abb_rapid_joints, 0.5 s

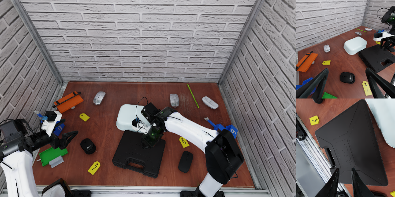R joints 41 95 72 -58 -21 -9, 214 -43 116, -12 37 -92, 75 -57 -33, 29. L joints 36 51 48 -55 62 55, 238 291 244, 71 -57 -41, -63 -78 -1, 91. Camera -119 -43 881, 63 -1 -77, 0 -100 2
T_ROB_R: MoveAbsJ [40.8,95.0,72.4,-57.8,-20.6,-9.2], vmax, fine, tool0;
T_ROB_R: g_MoveTo 28.8;
T_ROB_L: MoveAbsJ [36.1,50.8,48.4,-55.4,62.0,55.4], vmax, fine, tool0;
T_ROB_L: g_MoveTo 90.9;

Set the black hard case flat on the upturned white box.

T_ROB_R: MoveAbsJ [55.3,92.4,68.8,-54.3,-9.0,-7.9], vmax, fine, tool0;
T_ROB_R: g_MoveTo 28.4;
T_ROB_L: g_MoveTo 92.2;
